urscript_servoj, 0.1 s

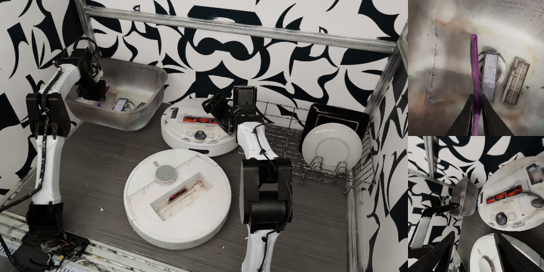R joints 20 101 85 -12 -29 47, 461 -52 260, 56 71 -42, 15 -59 -79, 66. L joints 19 139 138 -61 7 -1, 555 457 123, 45 1 -90, 27 -95 13, 12. Camera -285 -271 892, 68 23 -69, 31 -95 0
servoj([0.3472, 1.7646, 1.4771, -0.2131, -0.5080, 0.8143]) # right
rq_move(68) # right
servoj([0.3359, 2.4305, 2.4008, -1.0561, 0.1269, -0.0187]) # left
rq_move(221) # left

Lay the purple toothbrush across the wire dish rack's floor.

servoj([0.3796, 1.8151, 1.4924, -0.1001, -0.5438, 0.9312]) # right
rq_move(69) # right
servoj([0.3261, 2.3035, 2.4033, -1.0683, 0.1884, -0.0267]) # left
rq_move(254) # left
